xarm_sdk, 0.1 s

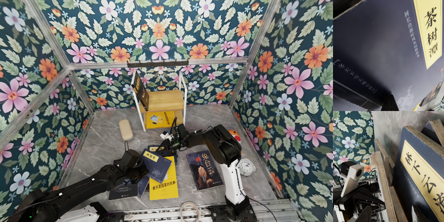R 309 32 60, -25 92 -30, 6 -29 -96, 47. L 202 101 58, 31 -51 -81, 39 -70 59, 0. Camera -99 0 821, 70 -3 -71, -6 -100 -2
right.set_servo_cartesian([308.6, 32.1, 59.6, -107.2, 0.7, 14.7])
right.set_gripper_position(422)
left.set_servo_cartesian([201.5, 100.7, 58.3, 143.7, -1.0, 29.9])
left.set_gripper_position(0)

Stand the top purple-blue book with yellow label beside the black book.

right.set_servo_cartesian([311.1, 50.5, 55.4, -108.8, -0.2, 12.2])
right.set_gripper_position(418)
left.set_servo_cartesian([194.1, 106.0, 49.6, 146.0, 0.1, 29.8])
